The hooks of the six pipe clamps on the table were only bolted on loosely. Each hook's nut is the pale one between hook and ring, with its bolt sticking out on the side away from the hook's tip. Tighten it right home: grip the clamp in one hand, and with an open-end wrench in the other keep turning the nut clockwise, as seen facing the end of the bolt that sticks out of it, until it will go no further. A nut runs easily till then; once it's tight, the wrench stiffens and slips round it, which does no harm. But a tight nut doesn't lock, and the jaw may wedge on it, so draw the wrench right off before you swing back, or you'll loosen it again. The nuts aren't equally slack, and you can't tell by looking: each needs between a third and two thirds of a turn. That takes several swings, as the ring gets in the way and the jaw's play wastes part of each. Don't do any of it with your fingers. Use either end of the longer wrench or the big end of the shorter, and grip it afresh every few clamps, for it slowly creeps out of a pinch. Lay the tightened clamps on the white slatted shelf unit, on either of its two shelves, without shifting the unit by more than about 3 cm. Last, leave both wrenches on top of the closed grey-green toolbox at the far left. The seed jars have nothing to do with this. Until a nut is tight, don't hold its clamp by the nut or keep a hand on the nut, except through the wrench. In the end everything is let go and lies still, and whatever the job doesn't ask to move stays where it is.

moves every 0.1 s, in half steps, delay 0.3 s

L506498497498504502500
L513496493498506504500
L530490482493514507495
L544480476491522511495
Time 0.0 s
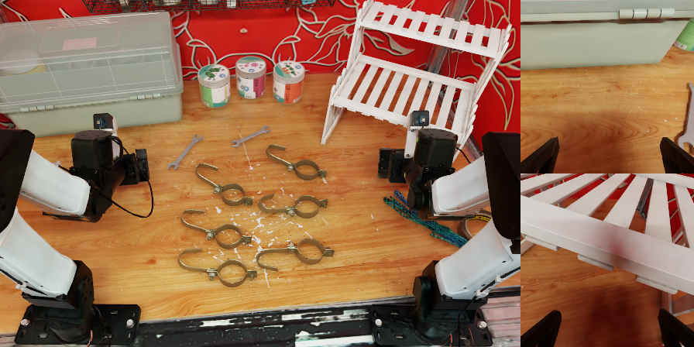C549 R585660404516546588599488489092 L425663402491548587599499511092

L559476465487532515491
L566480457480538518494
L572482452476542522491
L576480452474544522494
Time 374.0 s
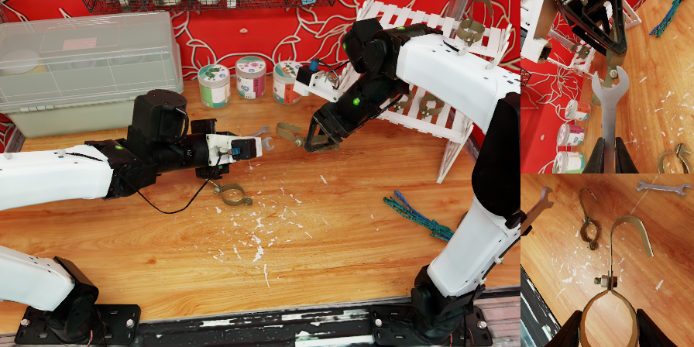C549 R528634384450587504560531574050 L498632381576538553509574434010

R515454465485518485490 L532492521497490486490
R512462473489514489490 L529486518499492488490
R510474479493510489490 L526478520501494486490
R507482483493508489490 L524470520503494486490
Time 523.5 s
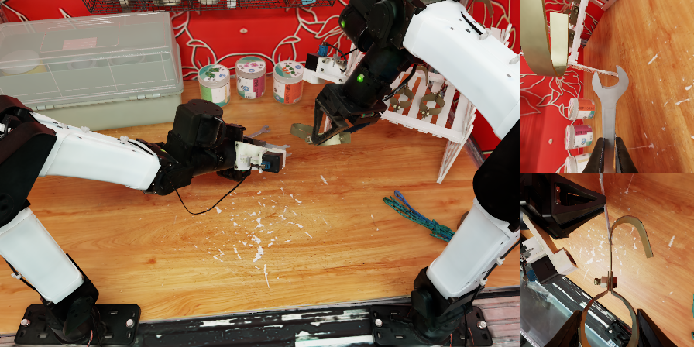C549 R530621374460592496576535555050 L504642394567541561498584446010

L551440466507528483490
L551438468510528481490
L546440472509526483490
L536450475507520485490
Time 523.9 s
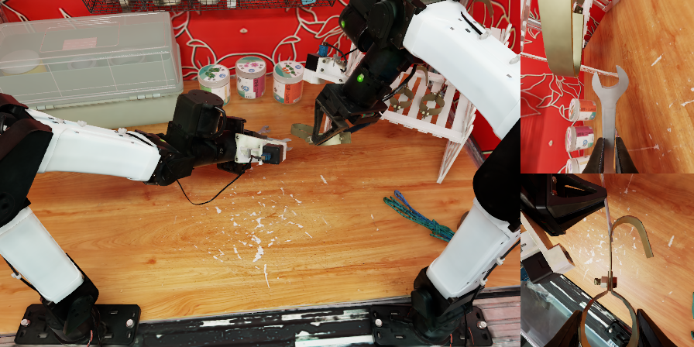C549 R530621374461592496576535555050 L505641395568542559497583445010

L528460480507516487490
L517472487505510490490
L510478497505506492490
L504490500
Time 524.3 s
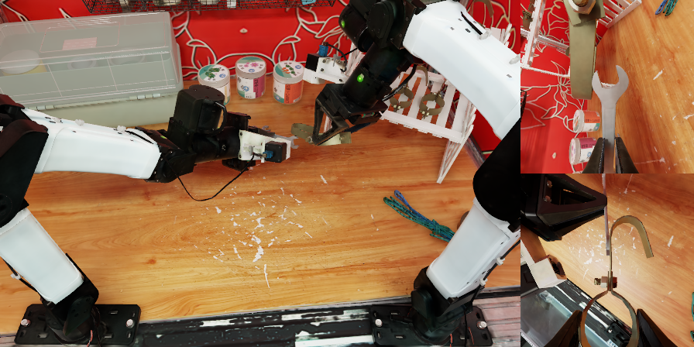C549 R530621374461592497576534555050 L509636392574538555496584446010

hold
L498508502
L496510502
L496510502
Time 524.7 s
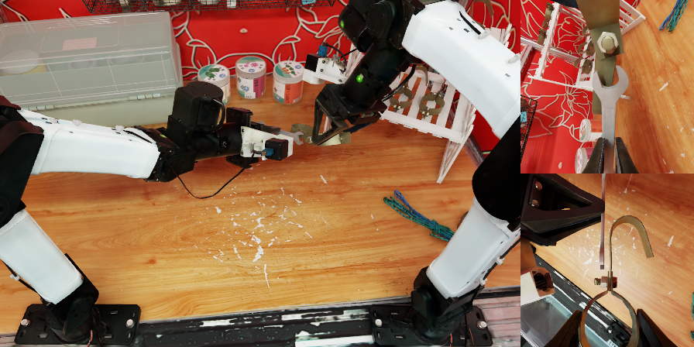C549 R530621374461592496576534555050 L511632391579533552498586449010

L496510502
L496510502
L496510502
L498510500
L498510500
R503496506502502498490 L492508497
R507492513504506498490 L484506495
R515482531512516495490 L465502491498494504490
R524472548520524496490 L445496487498492506490
R527462560529530494490 L420490497495486510490
R530458569533534495490 L407492508493482515490
R527456564532530497490 L415502509491482517490
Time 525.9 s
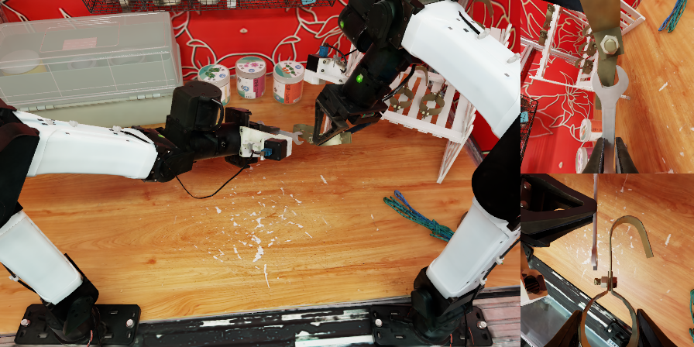C549 R531621375463593498579532553050 L509631390578533553498586449010

R527452562534530497490 L417510511488482519490
R527448562534530497490 L416508517488482521490
R527444564536530497490 L410498525490478521490
R520448552532524499490 L436492517493484515490
